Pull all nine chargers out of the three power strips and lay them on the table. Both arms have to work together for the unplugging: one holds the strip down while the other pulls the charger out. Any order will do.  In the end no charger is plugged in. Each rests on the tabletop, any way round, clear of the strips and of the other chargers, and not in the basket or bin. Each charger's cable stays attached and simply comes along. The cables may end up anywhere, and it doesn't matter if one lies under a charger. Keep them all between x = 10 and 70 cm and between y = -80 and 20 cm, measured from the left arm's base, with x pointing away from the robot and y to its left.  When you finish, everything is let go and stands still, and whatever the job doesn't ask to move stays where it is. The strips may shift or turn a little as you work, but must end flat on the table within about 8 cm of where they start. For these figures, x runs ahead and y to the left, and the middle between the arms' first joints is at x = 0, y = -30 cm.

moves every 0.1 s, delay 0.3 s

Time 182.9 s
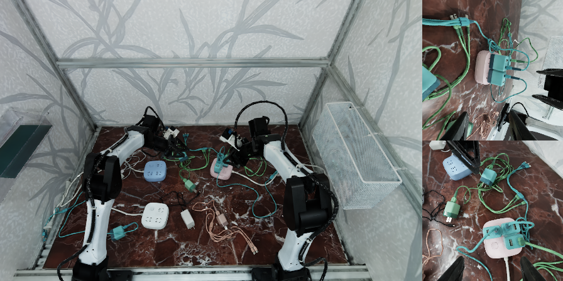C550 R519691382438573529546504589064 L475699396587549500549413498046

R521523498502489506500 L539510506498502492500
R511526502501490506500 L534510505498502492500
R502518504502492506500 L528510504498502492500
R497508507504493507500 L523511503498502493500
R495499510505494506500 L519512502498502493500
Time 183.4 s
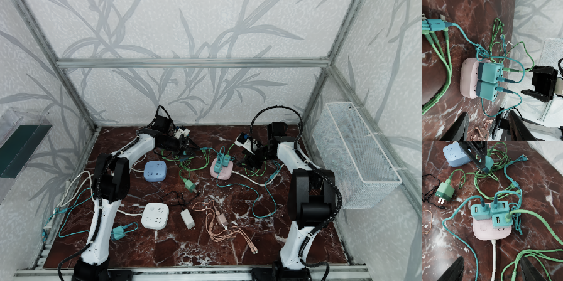C550 R531700384434570525539504592064 L487700398590544499544410499046

R496496510505495506500 L518512501499502494500
R497495507504496505500 L517511500499503494500
R496495504503497505500 L516512499499503495500
R495494503503497505500 L515514498499503495500
R494493504503496506500 L514514498499503495500
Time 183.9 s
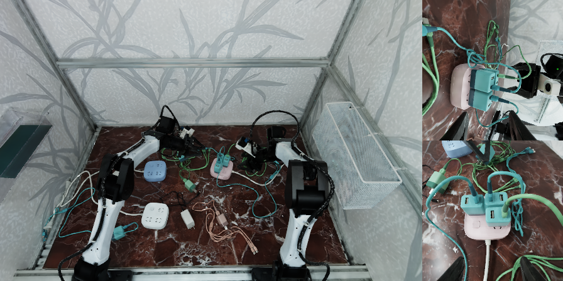C550 R530706387431569522534504594064 L491700399591541500541409500046

R492493504503496506500 L514514498499503495500
R492493502503496505500 L513515497498503496500
R494491499502497505500 L512516496498503496500
R495489498502497504500 L510516496498503497500
R496489498501498504500 L510515496498503497500
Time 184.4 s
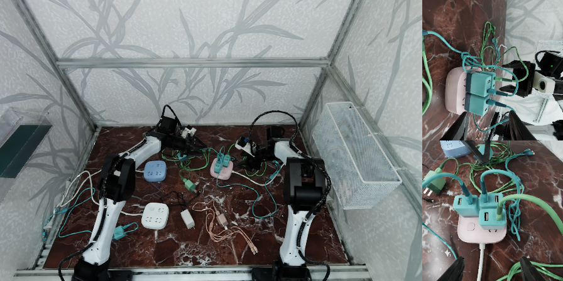C550 R530708390429567522532503595064 L493700400592539501539408499046

R496489497501498504500 L509515495498503497500
R496490496501498504500 L509515495498503497500
R497491496500498504500 L508514495498503498500
R498493496 L505510496498502498500
R499494497 L502505498
